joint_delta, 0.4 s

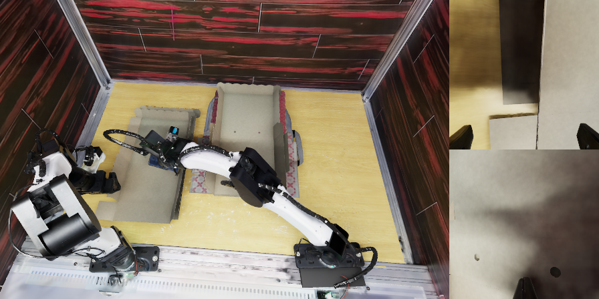R joints 60 152 130 -35 11 68, 343 232 19, 44 38 -81, -9 -89 -46, 0. L joints 34 79 47 -54 14 35, 210 395 69, 18 -18 -97, -4 -98 18, 89. Camera -173 2 889, 54 0 -84, -2 -100 -1

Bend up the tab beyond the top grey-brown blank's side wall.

R498505494504484496500 L613451418495504638500
